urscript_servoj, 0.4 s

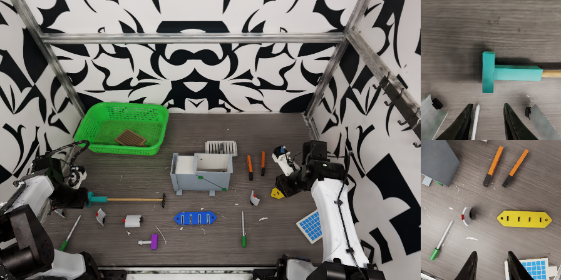R joints -10 69 63 -64 -14 -32, 261 -307 175, 38 18 -91, 42 -91 0, 32. L joints 26 84 51 -47 5 26, 245 402 55, 16 -2 -99, -1 -100 2, 34. Camera -108 -57 884, 62 -1 -79, -1 -100 1
servoj([-0.1760, 1.1959, 1.0936, -1.1092, -0.2452, -0.5639]) # right
rq_move(165) # right
servoj([0.4465, 1.4632, 0.8834, -0.8214, 0.0876, 0.4600]) # left
rq_move(159) # left

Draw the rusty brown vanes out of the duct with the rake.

servoj([0.4323, 1.5327, 0.8509, -0.7135, 0.0930, 0.4622]) # left
